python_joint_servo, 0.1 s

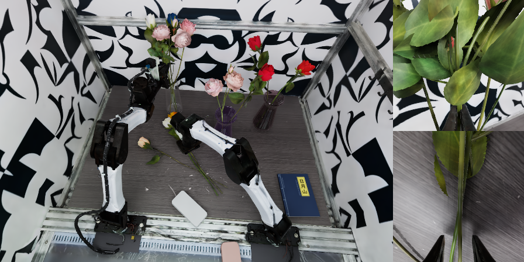R joints 47 141 124 -68 0 9, 345 60 22, 7 5 -100, 61 -79 0, 31. L joints -7 122 87 48 14 -6, 614 173 293, 90 -39 18, -40 -91 6, 3. Camera -121 -2 928, 54 3 -84, 6 -100 1
right.servo_j([0.815, 2.468, 2.171, -1.191, 0.007, 0.154])
right.gripper.move(0.031)
left.servo_j([-0.128, 2.132, 1.519, 0.829, 0.248, -0.110])
left.gripper.move(0.003)

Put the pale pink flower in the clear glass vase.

right.servo_j([0.813, 2.469, 2.180, -1.192, 0.007, 0.152])
right.gripper.move(0.030)
left.servo_j([-0.125, 2.142, 1.484, 0.881, 0.255, -0.113])
left.gripper.move(0.000)
